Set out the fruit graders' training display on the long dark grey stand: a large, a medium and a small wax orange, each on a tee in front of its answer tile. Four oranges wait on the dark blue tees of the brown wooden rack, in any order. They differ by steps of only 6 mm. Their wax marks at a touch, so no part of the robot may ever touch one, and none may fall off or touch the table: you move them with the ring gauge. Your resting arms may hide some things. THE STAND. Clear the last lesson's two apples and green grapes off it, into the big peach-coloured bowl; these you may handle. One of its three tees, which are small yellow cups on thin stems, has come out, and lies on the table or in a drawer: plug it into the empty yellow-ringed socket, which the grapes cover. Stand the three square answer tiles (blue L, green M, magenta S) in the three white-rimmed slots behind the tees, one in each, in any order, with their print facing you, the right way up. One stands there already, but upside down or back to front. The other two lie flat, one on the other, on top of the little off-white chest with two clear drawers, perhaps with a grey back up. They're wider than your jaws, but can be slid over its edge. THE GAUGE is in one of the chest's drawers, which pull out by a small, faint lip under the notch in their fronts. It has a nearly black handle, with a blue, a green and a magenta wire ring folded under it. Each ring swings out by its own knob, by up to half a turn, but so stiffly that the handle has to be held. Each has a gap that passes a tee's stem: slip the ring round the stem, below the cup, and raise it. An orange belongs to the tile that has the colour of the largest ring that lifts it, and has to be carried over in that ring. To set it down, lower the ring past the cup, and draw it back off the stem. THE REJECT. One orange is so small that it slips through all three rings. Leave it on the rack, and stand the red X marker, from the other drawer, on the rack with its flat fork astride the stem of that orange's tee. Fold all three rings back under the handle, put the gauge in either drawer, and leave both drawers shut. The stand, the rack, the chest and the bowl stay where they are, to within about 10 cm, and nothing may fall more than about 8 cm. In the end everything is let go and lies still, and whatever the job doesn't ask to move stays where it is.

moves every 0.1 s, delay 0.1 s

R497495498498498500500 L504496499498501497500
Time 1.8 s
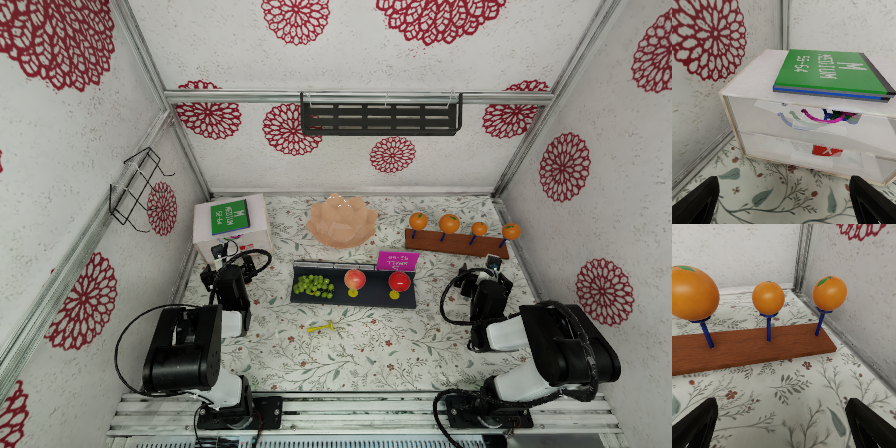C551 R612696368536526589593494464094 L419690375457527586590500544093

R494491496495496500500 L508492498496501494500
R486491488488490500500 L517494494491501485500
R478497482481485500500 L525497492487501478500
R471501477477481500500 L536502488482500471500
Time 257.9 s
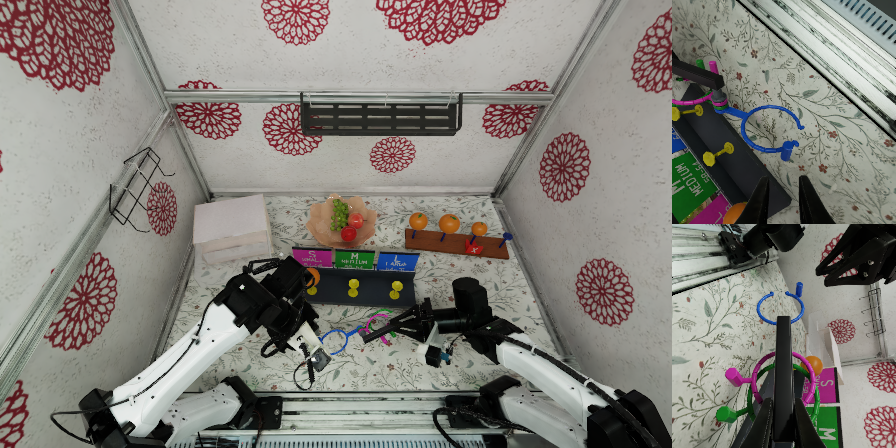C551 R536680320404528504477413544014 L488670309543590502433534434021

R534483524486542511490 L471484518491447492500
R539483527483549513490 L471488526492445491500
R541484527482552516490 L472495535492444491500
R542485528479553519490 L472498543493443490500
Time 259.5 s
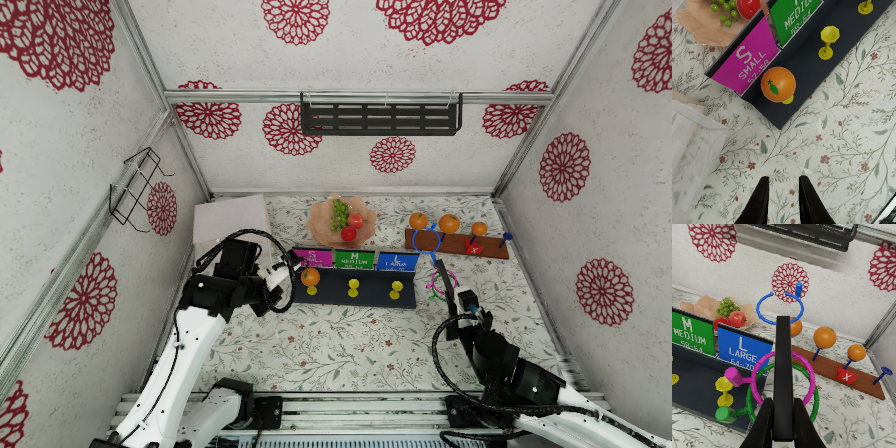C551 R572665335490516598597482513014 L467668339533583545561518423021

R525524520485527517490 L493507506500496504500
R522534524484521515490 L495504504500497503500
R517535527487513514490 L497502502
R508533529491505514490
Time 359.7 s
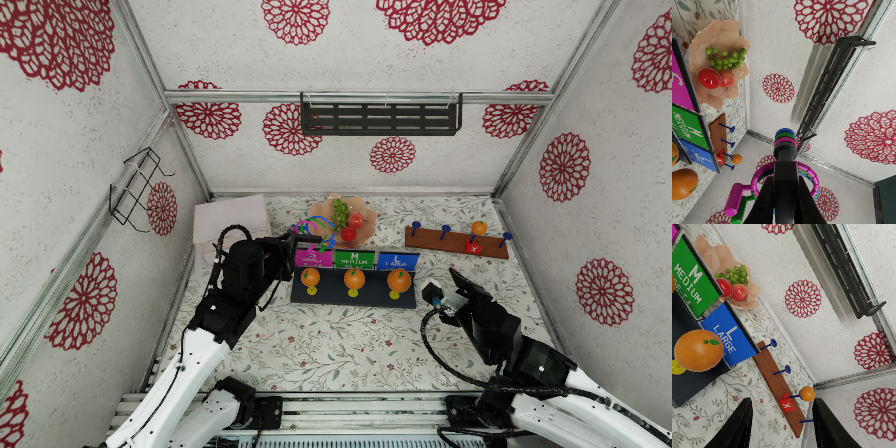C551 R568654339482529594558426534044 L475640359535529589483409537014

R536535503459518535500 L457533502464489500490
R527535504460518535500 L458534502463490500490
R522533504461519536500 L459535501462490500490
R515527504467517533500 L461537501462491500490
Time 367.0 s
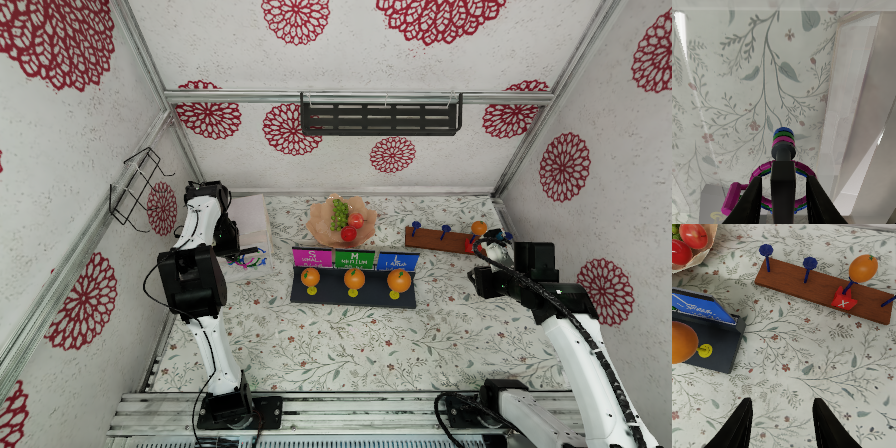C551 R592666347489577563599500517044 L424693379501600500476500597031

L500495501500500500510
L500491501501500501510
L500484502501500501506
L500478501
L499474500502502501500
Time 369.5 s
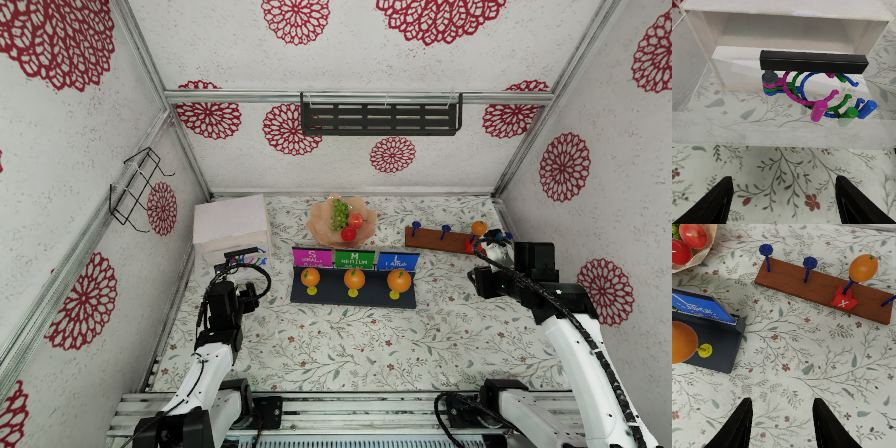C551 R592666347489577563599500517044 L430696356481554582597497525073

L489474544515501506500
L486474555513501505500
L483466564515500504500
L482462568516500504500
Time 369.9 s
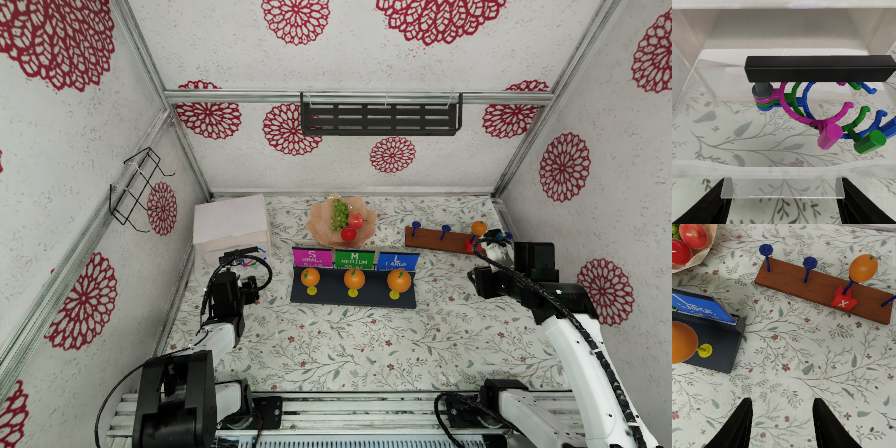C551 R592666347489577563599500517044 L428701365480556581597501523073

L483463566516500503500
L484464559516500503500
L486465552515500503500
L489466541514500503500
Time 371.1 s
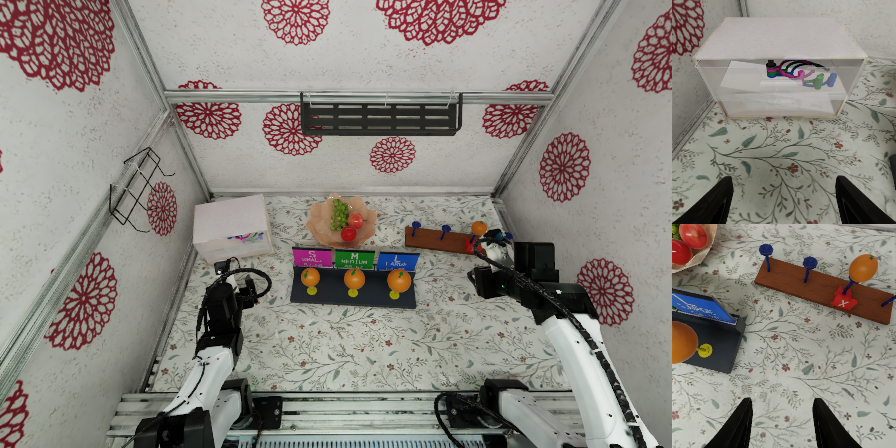C551 R592666347489577563599500517044 L430690358480543588598500522073

L499500498
L499495500504499501500
L499490502506499501500
L499489502506499501500
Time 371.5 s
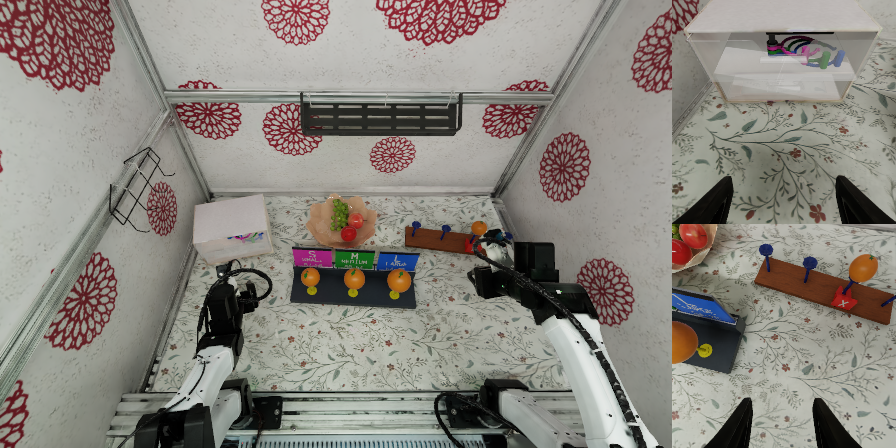C551 R592666347489577563599500517044 L430695356480549585597500522073

L500488504506499501500
L500490503505499501500
L500495502
L499498501
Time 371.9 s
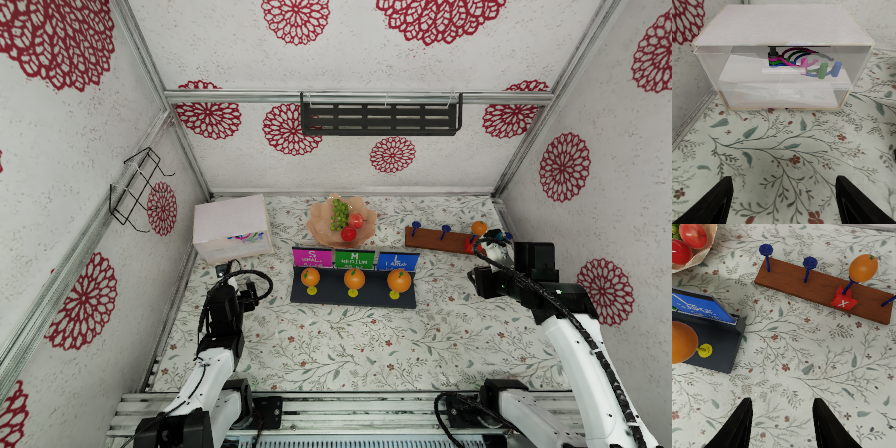C551 R592666347489577563599500517044 L430692356479544587597500523073

hold
hold
hold
hold
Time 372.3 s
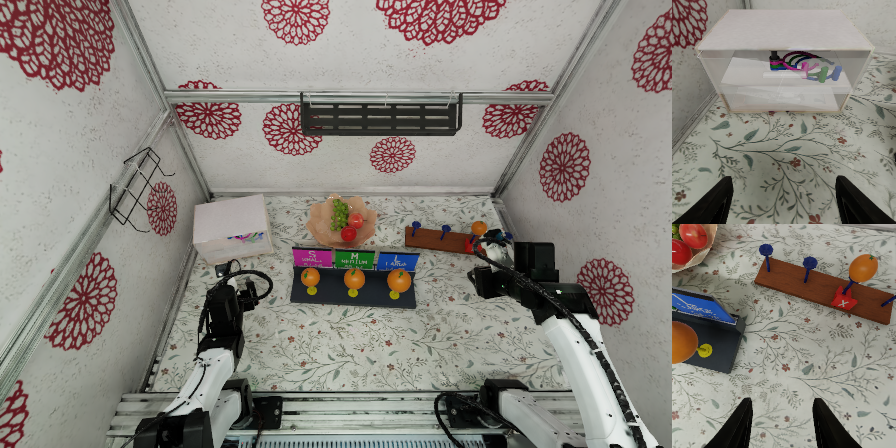C551 R592666347489577563599500517044 L430692357479543588597500524073

L498497505
L497493510501500500500
L495487523503501500500
L494479535506501500500
L490477545507501501500
L489480549507501501500
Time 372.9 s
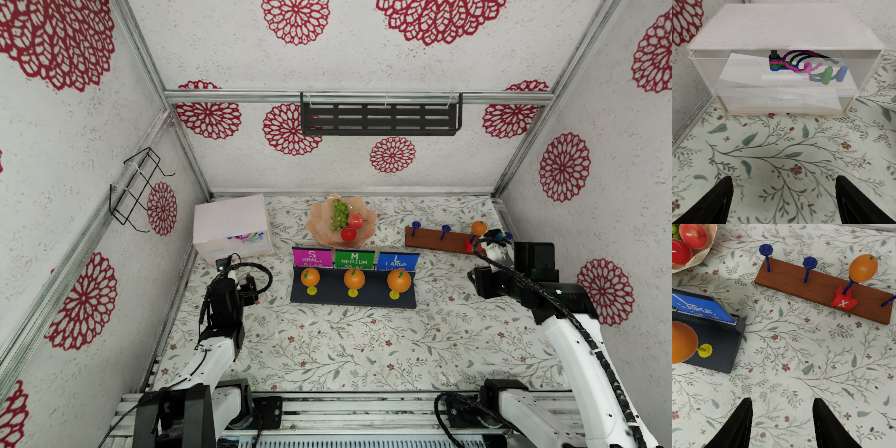C551 R592666347489577563599500517044 L429693362478545586597500524073

L491483538506502501500
L491486538505502501500
L491488539504502501500
L492490535503502501500
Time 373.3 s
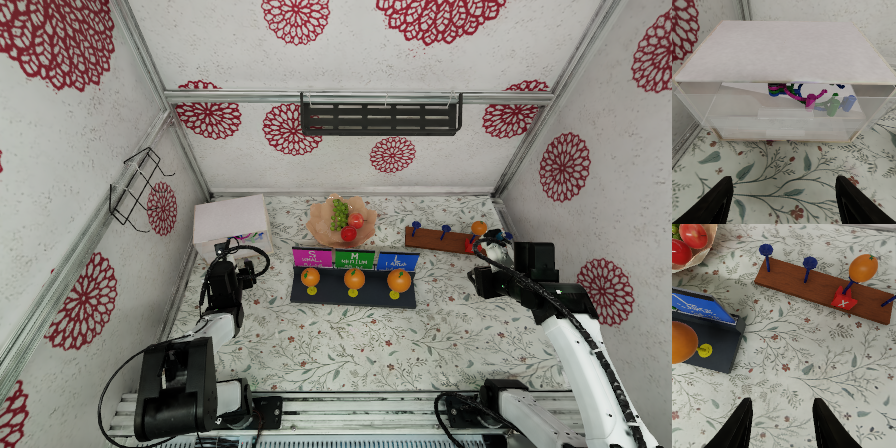C551 R592666347489577563599500517044 L426691372478544587597500525073

L493493532502502501500
L493493527
L493494525
L493496523
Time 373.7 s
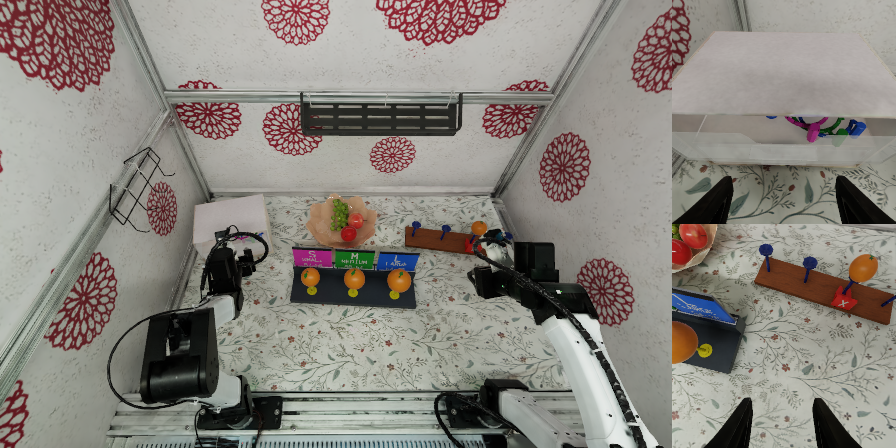C551 R592666347489577563599500517044 L424691382477543587597500525073

L495497519
L495497517
L496497515501502500500
L496496514
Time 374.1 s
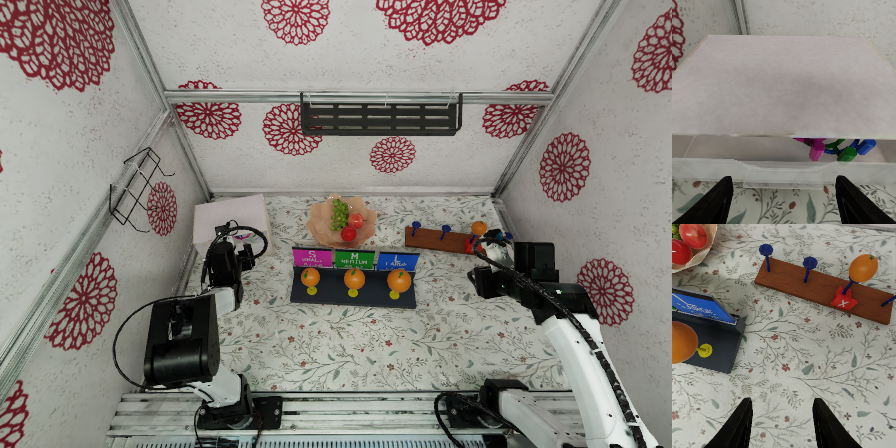C551 R592666347489577563599500517044 L423692387477543587597500525073

L496497514500502501500
L496498513
L496499513
L497500510
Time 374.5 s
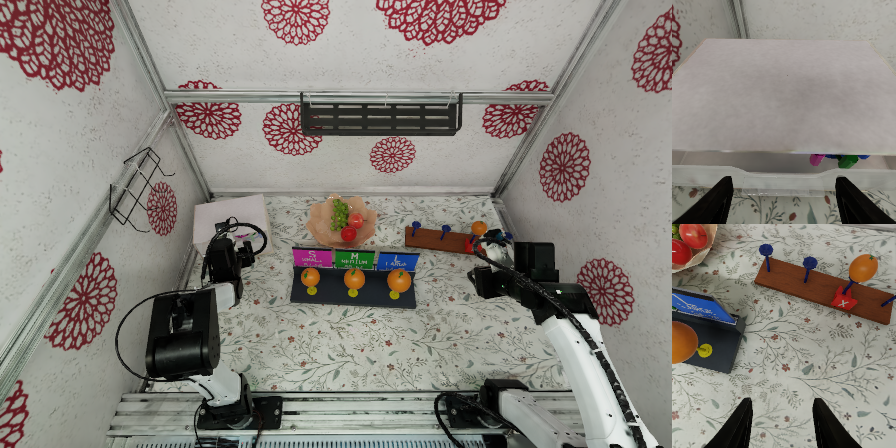C551 R592666347489577563599500517044 L422692389477543587597500525073

L497501509499502500500
L497499507
L497498507
L497498505
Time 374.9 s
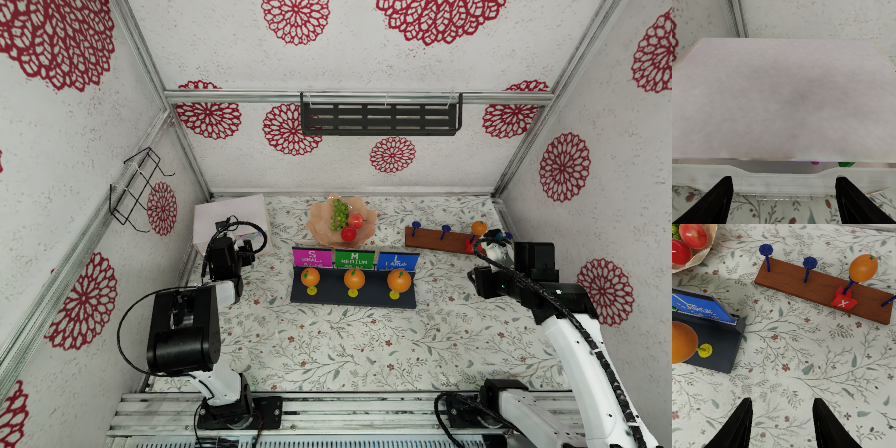C551 R592666347489577563599500517044 L422692391478544587597500525073

L497499505
L497499505
L498499505
L498499504
L499500502
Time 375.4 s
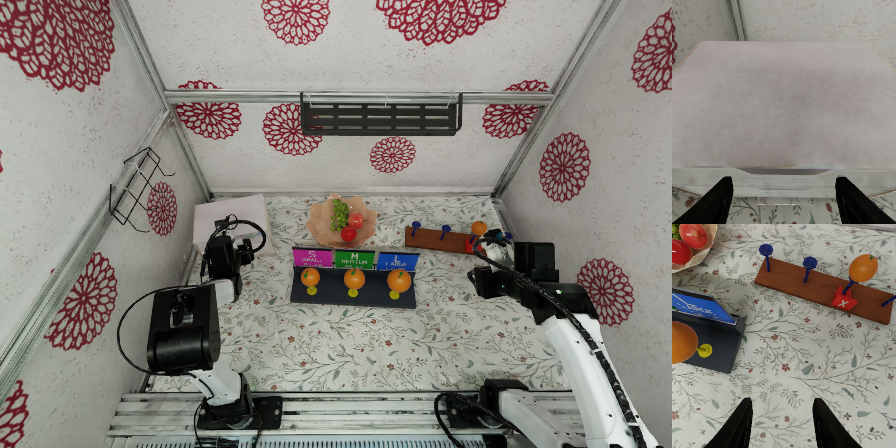C551 R592666347489577563599500517044 L421692392479544587597500524073

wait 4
L501500498
L501499496
L503497490
L505494485
L507491474498500500500
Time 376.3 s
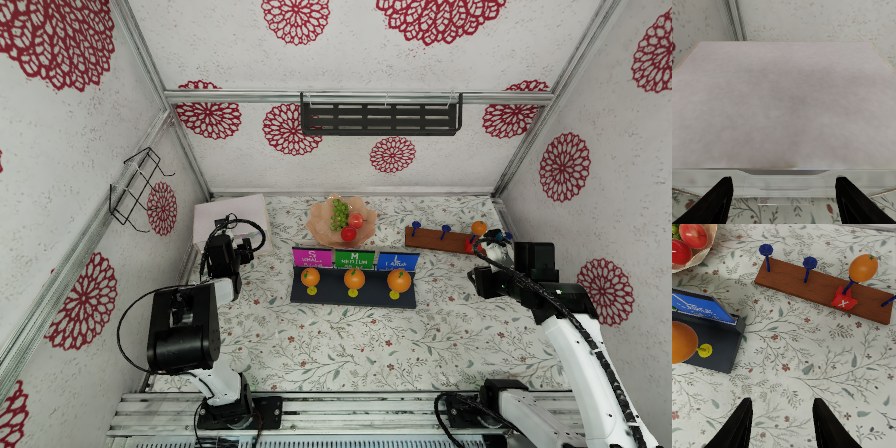C551 R592666347489577563599500517044 L421691392479544587597500523073

L509489466497500500500
L508485461496500499500
L507485459495500499500
L505484461495500499500
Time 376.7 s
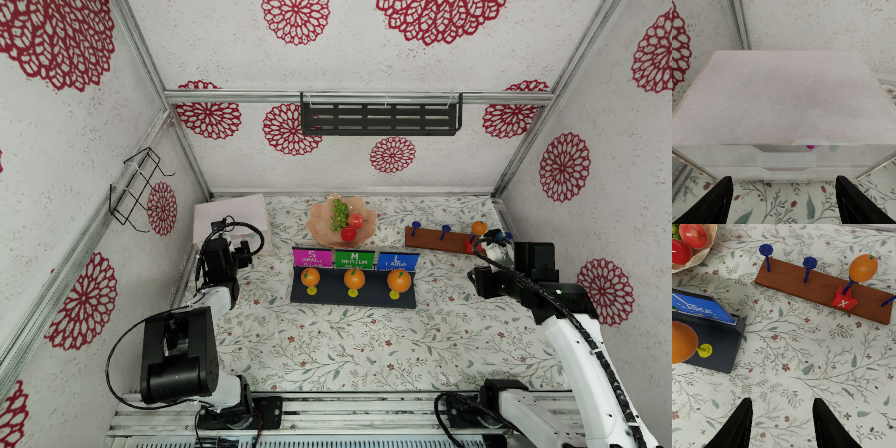C551 R592666347489577563599500517044 L422684384479543588597500523073

L504486464496500499500
L502492472496500499500
L503498479497500499500
L503506485496500499500
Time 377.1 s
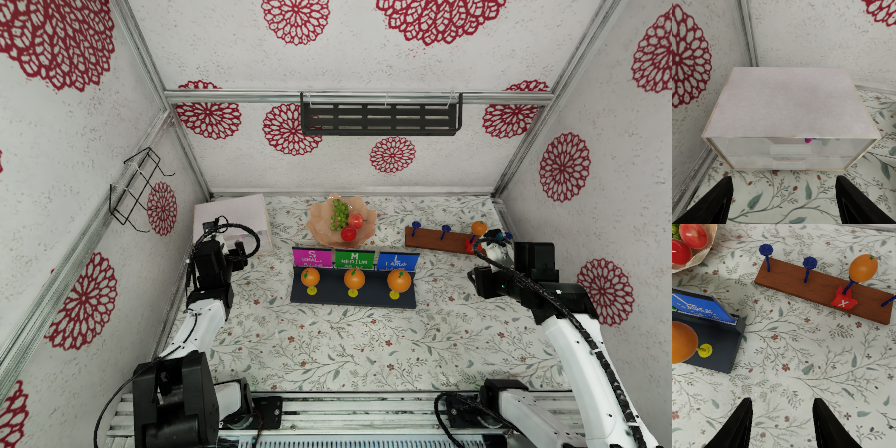C551 R592666347489577563599500517044 L423674377478541589597500524073

L503509489497500499500
L503509491
L502507492
L502506493
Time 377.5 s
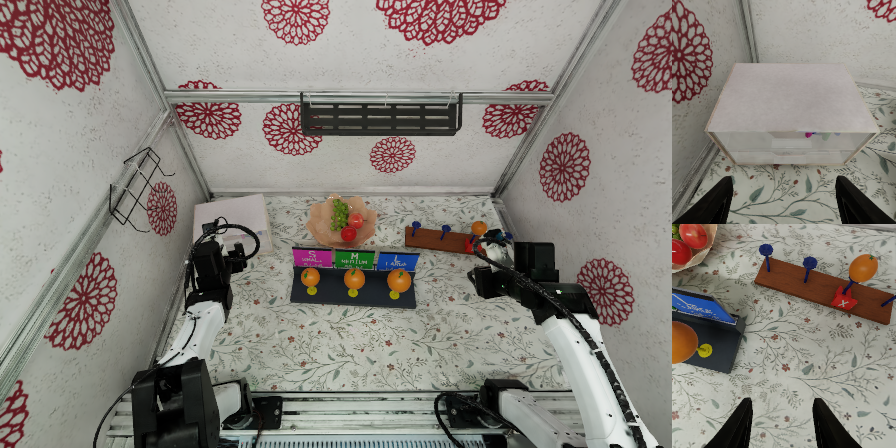C551 R592666347489577563599500517044 L423675375478542588597500524073

L502506493
L502505494
L501503496
L501501499
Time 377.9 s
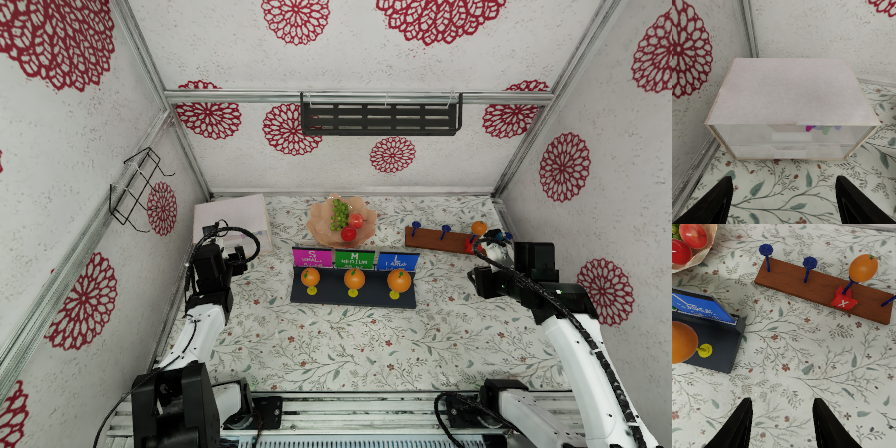C551 R592666347489577563599500517044 L423676374478543587597500524073

hold
hold
hold
hold
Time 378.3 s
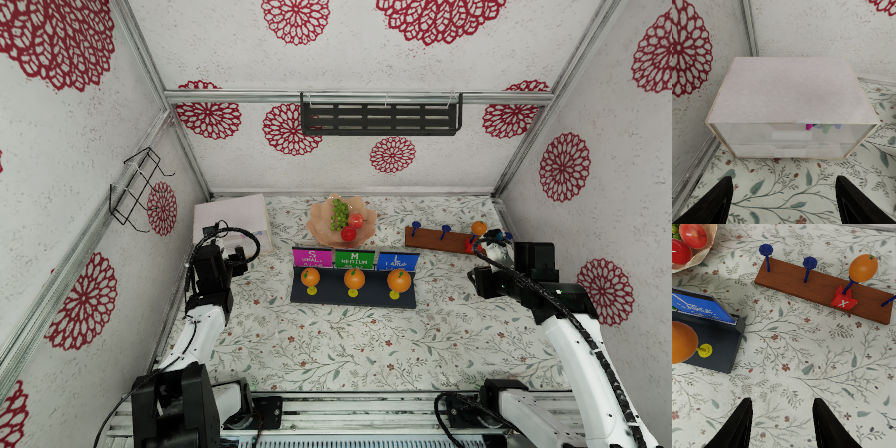C551 R592666347489577563599500517044 L423676374478544587597500524073

hold
hold
hold
hold
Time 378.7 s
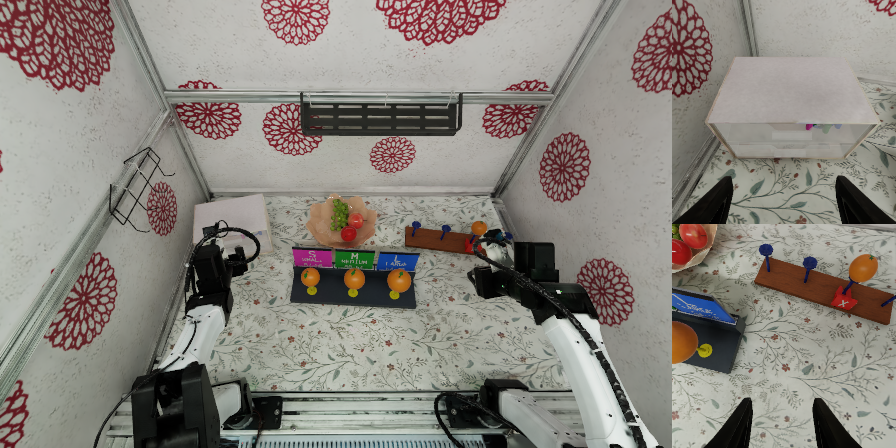C551 R592666347489577563599500517044 L423676374478544587597500524073

hold
hold
hold
hold
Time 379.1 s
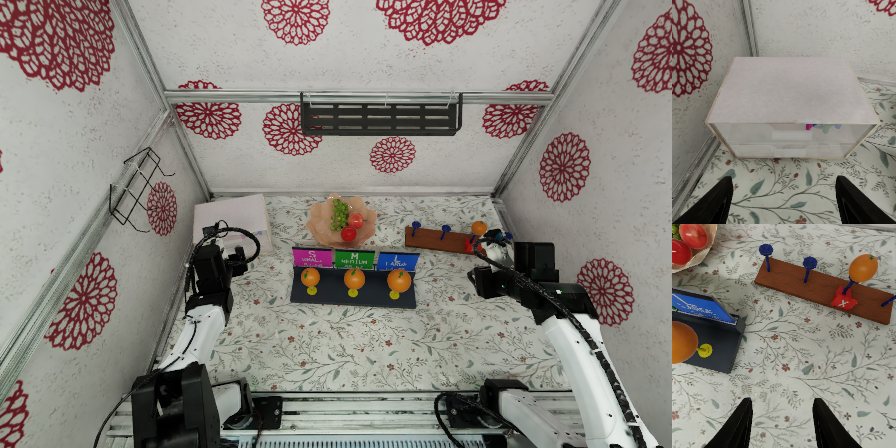C551 R592666347489577563599500517044 L423676374478544587597500524073

done
